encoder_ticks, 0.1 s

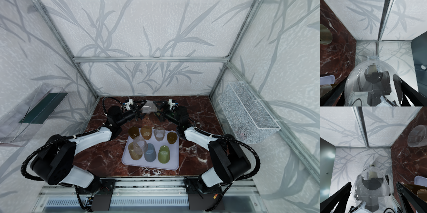R joints 26 92 47 44 -29 90, 385 -31 265, 58 82 -1, 0 0 -100, 94. L joints -26 92 47 46 27 -90, 389 30 270, 60 -80 1, 0 1 100, 83. Camera -48 -59 799, 64 0 -77, 0 -100 0
2343,3094,2586,2554,1723,3067,94,1757,3090,2588,2567,2353,1020,83

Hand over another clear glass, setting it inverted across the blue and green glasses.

2356,3108,2609,2549,1742,3066,95,1757,3090,2588,2567,2353,1020,69
